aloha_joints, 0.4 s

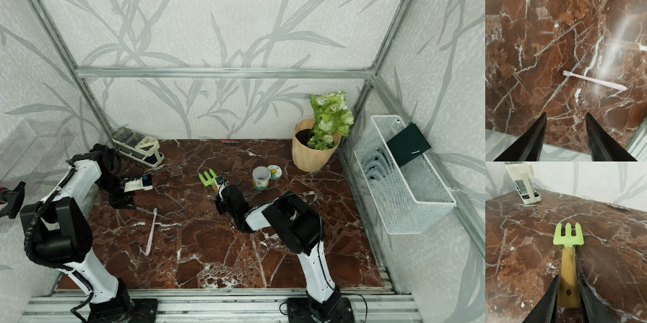R joints 42 121 57 35 9 6, 409 26 43, 75 46 -48, 52 -85 -1, 26. L joints 12 103 83 -68 10 84, 336 337 118, 6 -20 -98, -95 -30 0, 56. Camera -115 -59 887, 64 -1 -77, -1 -100 0
[0.217, 1.800, 1.452, -1.190, 0.180, 1.460, 0.60, 0.728, 2.105, 1.001, 0.602, 0.153, 0.097, 0.27]

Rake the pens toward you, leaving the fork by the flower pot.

[0.217, 1.800, 1.452, -1.190, 0.180, 1.460, 0.60, 0.700, 2.110, 1.275, 0.270, 0.320, 0.215, 0.00]
